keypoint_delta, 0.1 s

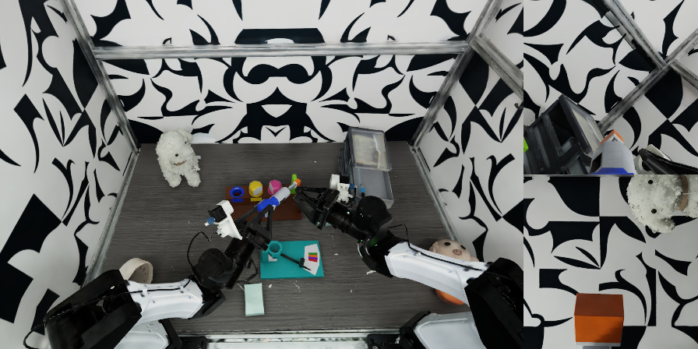R 98 629 441, -82 0 58, 0 100 -1, 37. L 6 622 390, 49 -23 84, 51 -70 -49, 40. Camera 889, 0 78 63, 100 0 0

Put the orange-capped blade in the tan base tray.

R492494508499502498499493499 L500500500479528520520472480
